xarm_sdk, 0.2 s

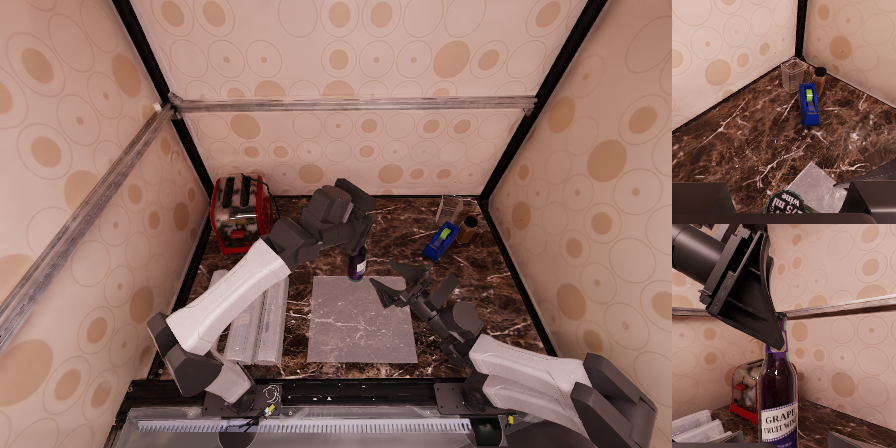R 244 -62 237, 69 66 30, 70 -71 -3, 73. L 295 2 318, 59 -62 -52, -72 -69 0, 27. Camera -125 62 876, 64 -1 -77, -1 -100 0
right.set_servo_cartesian([244.2, -62.0, 236.6, -6.7, -72.6, -129.0])
right.set_gripper_position(835)
left.set_servo_cartesian([294.5, 2.4, 318.4, -179.7, -58.8, -46.4])
left.set_gripper_position(308)

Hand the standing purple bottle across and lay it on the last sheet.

right.set_servo_cartesian([242.7, -61.4, 211.1, 0.2, -76.4, -134.5])
right.set_gripper_position(847)
left.set_servo_cartesian([298.4, 3.3, 326.1, -179.8, -59.5, -45.0])
left.set_gripper_position(0)
